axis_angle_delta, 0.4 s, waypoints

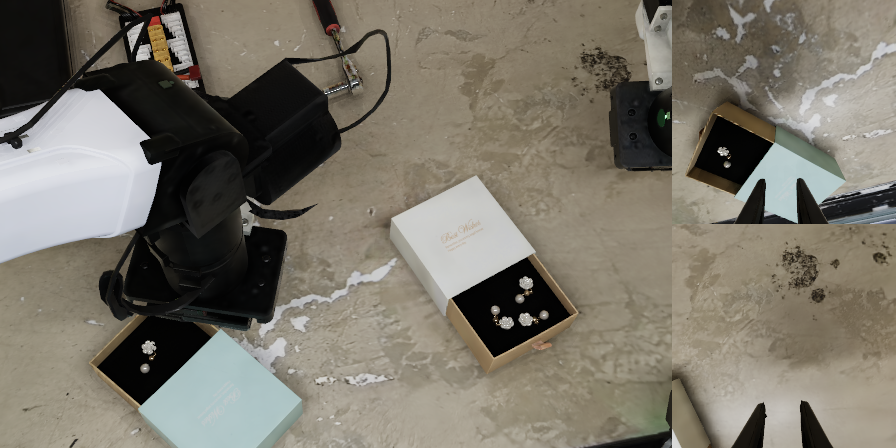R 267 -338 91, 45 -6 -89, -14 -99 0, 27. L 180 35 89, 5 0 -100, -34 -94 -2, 24. Camera -120 4 725, 49 -10 -87, -20 -98 0

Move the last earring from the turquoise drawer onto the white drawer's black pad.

right position: 0.0 0.0 0.0; rotation: -0.08 0.80 0.60 0.1; gripper: 2.8
left position: 0.4 5.1 0.2; rotation: 0.01 0.23 0.97 11.5; gripper: 2.6
